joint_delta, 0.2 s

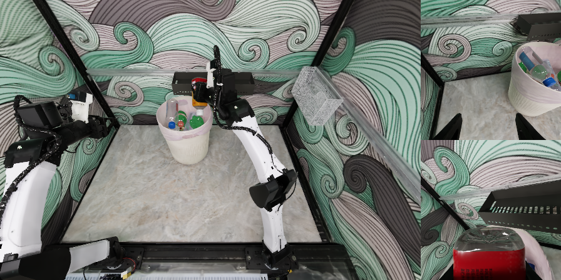R joints 27 121 141 -33 -6 24, 524 -16 438, 82 53 -20, 42 -81 -40, 49. L joints 14 75 90 -41 22 10, 383 323 395, 90 -19 -40, -20 -98 1, 64. Camera -59 -63 801, 65 0 -76, 0 -100 0

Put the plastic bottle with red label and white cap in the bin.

R525565514584542525495 L500500500500500500501
